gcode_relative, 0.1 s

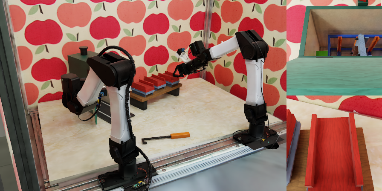R 496 -215 156, 77 25 -59, 31 -95 -1, 76. L 405 330 210, 83 -55 0, -1 -1 -100, 50. Camera -699 577 632, 83 -40 -40, -43 -90 0

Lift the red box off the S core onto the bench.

T1 G91 G1 X0.3 Y0.1 Z-0.2 A0.0 B0.0 C0.0 S77.4
T2 G91 G1 X0.0 Y0.0 Z0.0 A0.0 B0.0 C0.0 S47.0
